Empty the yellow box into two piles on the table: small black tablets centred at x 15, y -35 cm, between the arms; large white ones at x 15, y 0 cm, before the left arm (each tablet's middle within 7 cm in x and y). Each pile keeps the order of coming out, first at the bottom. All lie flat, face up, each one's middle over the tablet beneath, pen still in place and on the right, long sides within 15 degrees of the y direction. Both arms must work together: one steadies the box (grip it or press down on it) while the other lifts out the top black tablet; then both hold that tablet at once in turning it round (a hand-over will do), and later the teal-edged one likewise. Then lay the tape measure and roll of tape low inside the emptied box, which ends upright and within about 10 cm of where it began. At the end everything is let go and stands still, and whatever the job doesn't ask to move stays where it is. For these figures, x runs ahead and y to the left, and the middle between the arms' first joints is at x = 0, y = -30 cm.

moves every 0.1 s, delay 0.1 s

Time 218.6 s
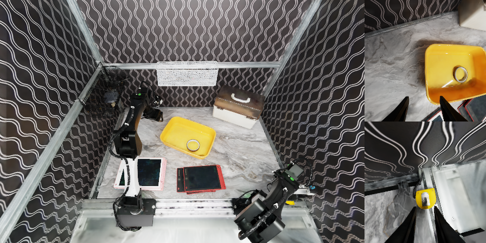C551 R641712297558580487481498402034 L463687404531593521588480456060

R501498501
R501498501
hold
hold
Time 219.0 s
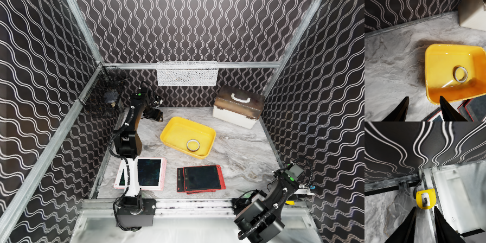C551 R641712297559580487481499402034 L463687404531593521588480456060

hold
R500499502
R500499502
R500499501
R500498501
R500499501
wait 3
R501499501500500499540
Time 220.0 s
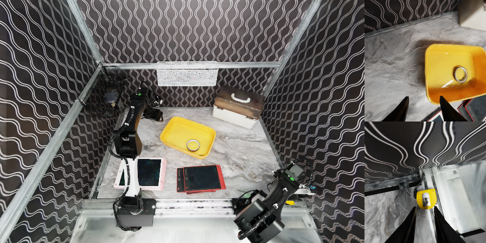C551 R641711297559580488481499402034 L463687404531593521588480456060

R502499502501499499540
R506502504501498498539
R509505505502497497519
R511513504502496497510
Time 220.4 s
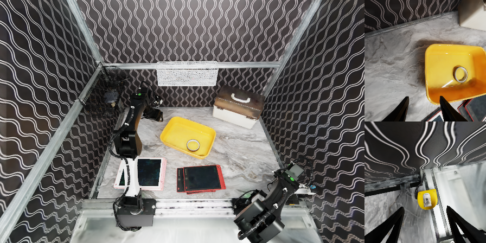C551 R642711298560579489482501402087 L463687404531593521588480456060

R512522502501496497500
R508531499500497499500
R507532499
R505529499499498500500
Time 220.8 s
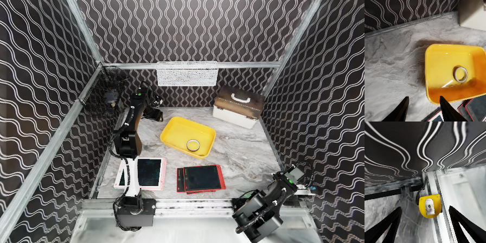C551 R645716298562578492483503401092 L463687404531593521588480456060

R503526499499499500500
R500522498499499501500
R497520496498500502500
R496515495
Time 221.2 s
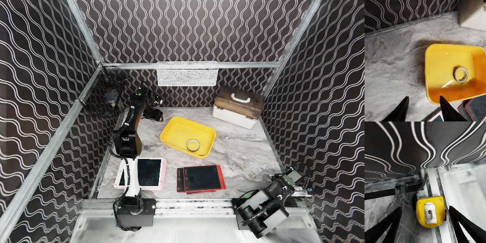C551 R646723297561579491484501401092 L463687404531593521588480456060

R496511496
R496509496
R495509496
R495510495
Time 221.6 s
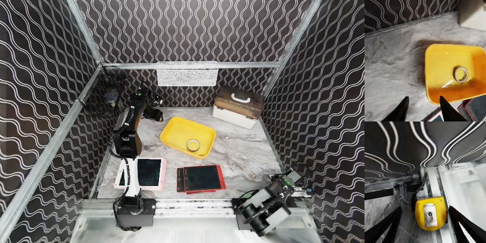C551 R646724297561579491484501401092 L463687404531593521588480456060

R494510495
R495508496
R497504498
R500502499
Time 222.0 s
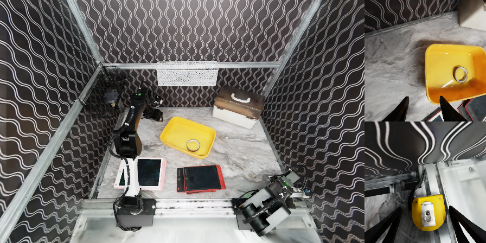C551 R645726296560580490484500401092 L463687404531593521588480456060

hold
hold
hold
hold
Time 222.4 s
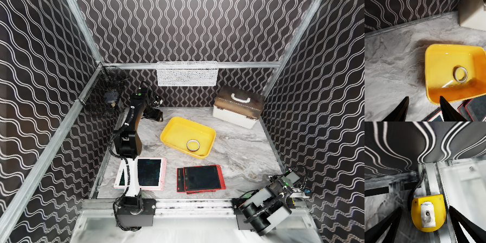C551 R645726296560580490484499401092 L463687404531593521588480456060

hold
R499500499500500500460
R499500499500500500460
R497501497499500502460
R494501496499501503460
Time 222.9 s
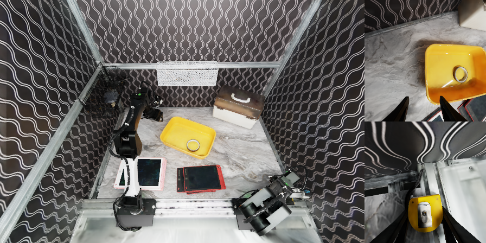C551 R645727296560580490484499401059 L463687404531593521588480456060

R491494497499501503460
R488487497498501504460
R484473503498498503490
R484460509499496502490
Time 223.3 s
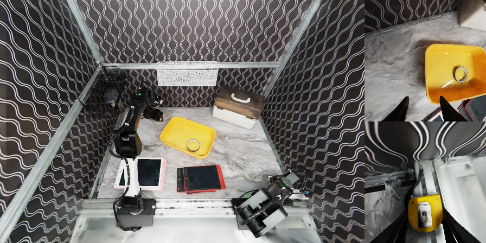C551 R642726295557581489484498401059 L463687404531593521588480456060

R480452525499487501490
R473452535498480502490
R467459552498469502490
R467464562499463500490
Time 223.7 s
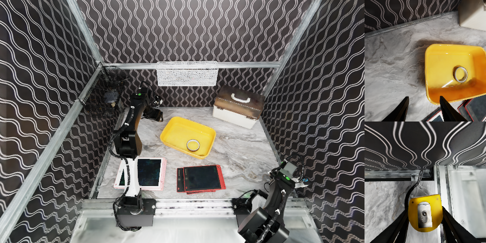C551 R637711307559580504505501400059 L463687404531593521588480456060

R467471565500461498490
R468473567501461497490
R463475568503463497490
R459473573505464498490
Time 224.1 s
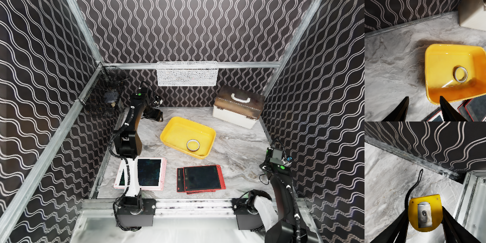C551 R625705327552581527548498412058 L463687404531593521588480456060

R446473576507465499490
R437474578507467500490
R428476577506469501490
R426475576507470502490
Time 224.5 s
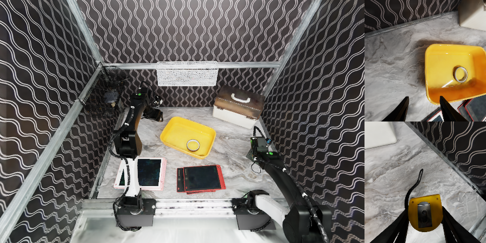C551 R608702348539582543578496437058 L463687404531593521588480456060

R422477569507473502490
R418480562506475502490
R411485553505477502490
R407488548504479502490
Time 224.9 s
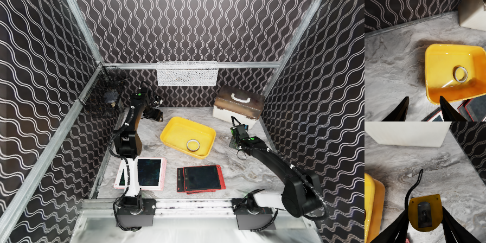C551 R584699367524581553593497463058 L463687404531593521588480456060

R405491542503479502490
R404491540503480502490
R405492538502480502490
R404493537501479502490
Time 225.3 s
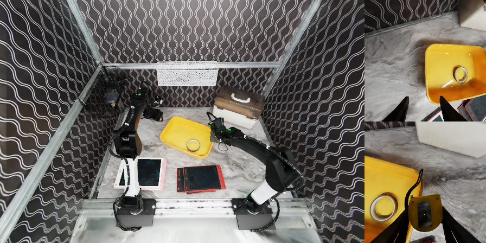C551 R554699380511582557599496486058 L463687404531593521588480456060

R404495535501479502490
R404497532500479501490
R412503528500482502490
R420508525501485502490
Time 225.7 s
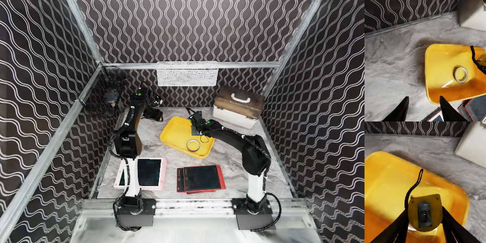C551 R524699393498580560600498506058 L463687404531593521588480456060

R438523517501490502490
R451534513501494502490
R462541507501497502490
R466540507502498503490
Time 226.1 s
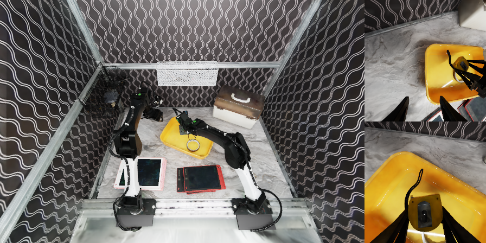C551 R507708399492581559599498516058 L463687404531593521588480456060

R472530506503498504490
R476522506504499505490
R481516505504499505490
R485518502503500504490
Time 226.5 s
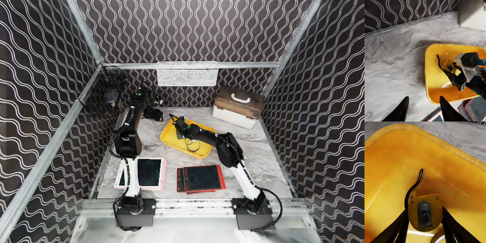C551 R502720400492581558598498517058 L463687404531593521588480456060

R490520498501499502490
R492522495499499501490
R492516495
R491510497
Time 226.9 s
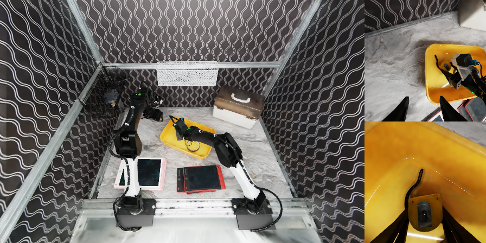C551 R502724401491580559598498517058 L463687404531593521588480456060

R490506498
R491507497
R491507497
R491507497
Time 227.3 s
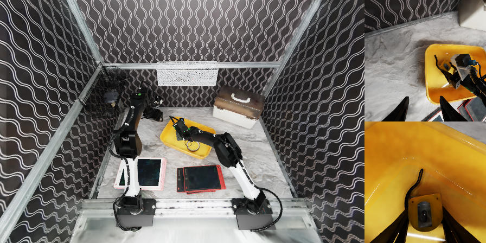C551 R502725401491580559598498517058 L463687404531593521588480456060

R492506496
R494506496
R496505496
R498505497
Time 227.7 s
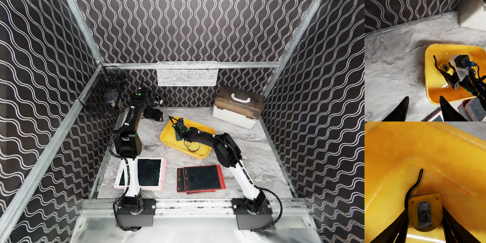C551 R500725401490579560598499518058 L463687404531593521588480456060

R499505497
R499505497
R499505497
R500505497
R500504498
R501504498
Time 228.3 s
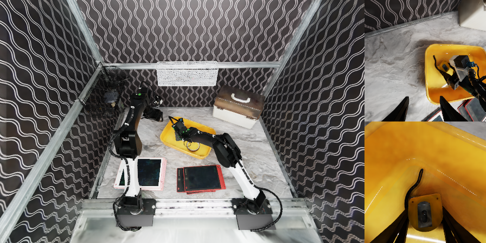C551 R500725401489579560598500518058 L463687404531593521588480456060

R501504498
R502504497
R502504497
R502505497498500498520
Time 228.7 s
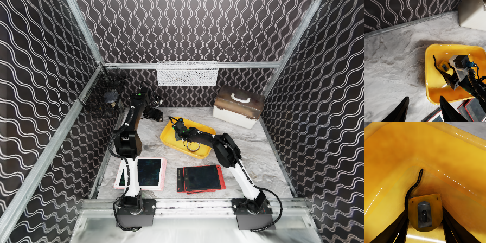C551 R500725401489579560598500518058 L463687404531593521588480456060

R502505497498500498520
R504502495497500497518
R507494495498500497500
R508480492498500496500
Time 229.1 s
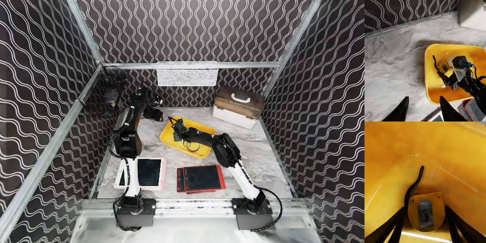C551 R499726400489580559598501518077 L463687404531593521588480456060

R508466489498500496500
R513446486495500497500
R519427484494500497500
R528411482491499498500
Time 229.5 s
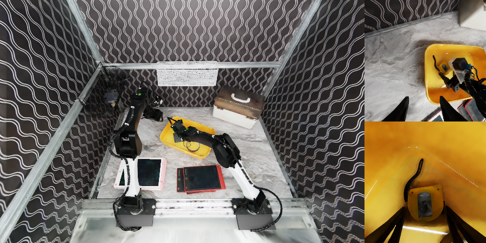C551 R501726396493585552598497519077 L463687404531593521588480456060

R534397483491499500500
R536398490498497504500
R539408497505495506500
R550426496510492506500
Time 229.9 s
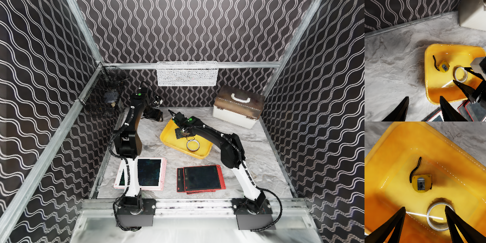C551 R506706390492591541598499522077 L463687404531593521588480456060

R555439493514489505500
R562446487515488505500
R562443488518487507500
R553445493517492507500
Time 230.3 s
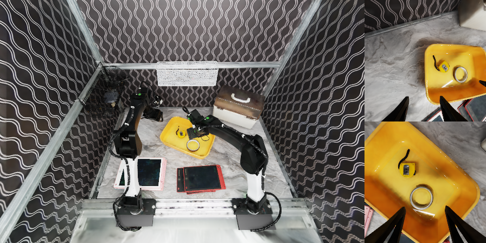C551 R528696380487591540595500532077 L463687404531593521588480456060

R544450498516496506500
R523460505514497505500
R512471507511498504500
R506475509510499503500
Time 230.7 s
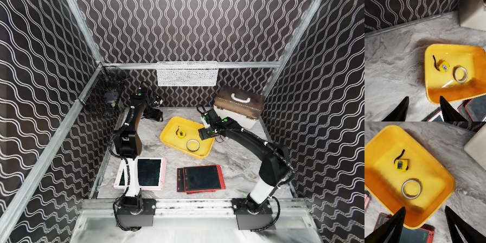C551 R537690378483588544594500535077 L463687404531593521588480456060

R505475509510500503500
R506475509511501503500
R506475509510501503500
R506476508509501503500
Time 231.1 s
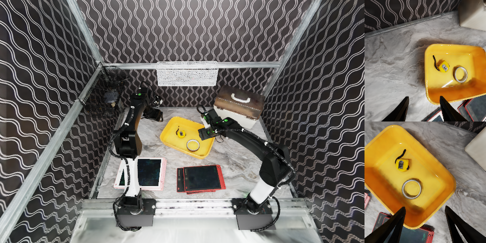C551 R537689378482588545593501536077 L463687404531593521588480456060

R505479507508501503500
R502487505505501501500
R501496502
R501503501
